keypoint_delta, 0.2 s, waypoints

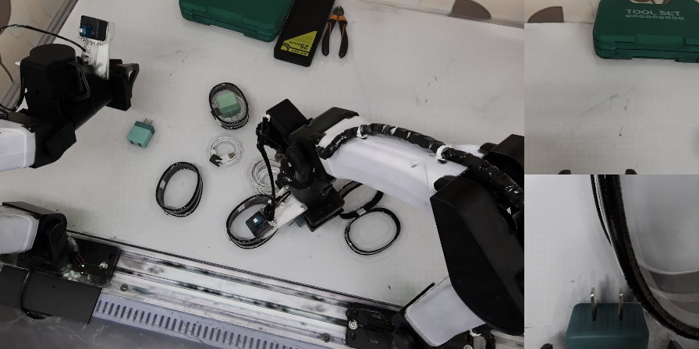R 76 673 251, 1 100 0, -55 1 83, 61. L -254 577 492, 27 42 86, 95 -1 -30, 27. Camera 698, 0 90 43, 100 0 0

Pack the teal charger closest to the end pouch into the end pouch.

R500500500482500526518500473 L500500500504500499496500501
